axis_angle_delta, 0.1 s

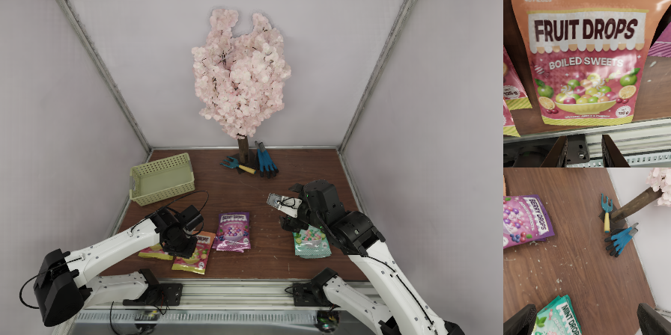R 209 -173 291, 63 41 -66, 77 -35 53, 92. L 121 191 83, -3 2 -100, -17 -98 -1, 31. Camera -125 -71 871, 65 2 -76, 1 -100 -2

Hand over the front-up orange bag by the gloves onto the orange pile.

right rotation: 0.00 0.14 0.99 0.1; gripper: 9.2
left position: 0.5 -0.6 -3.2; rotation: -0.70 -0.72 0.00 1.5; gripper: 3.0
